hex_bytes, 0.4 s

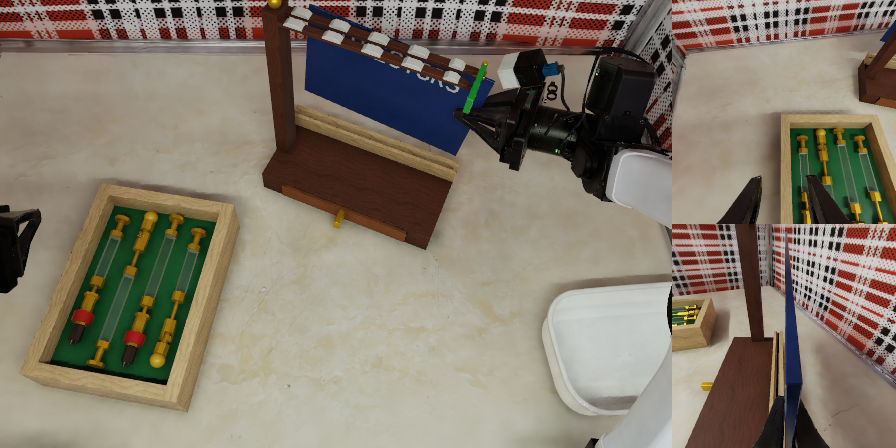R 188 584 483, -89 20 42, 42 -3 91, 3. L -335 546 295, 15 58 80, 98 -1 -17, 30. Camera 755, 2 88 47, 100 -3 0

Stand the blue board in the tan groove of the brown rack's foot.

8077FE8007F57FC7FAFFF800800800800800800A84
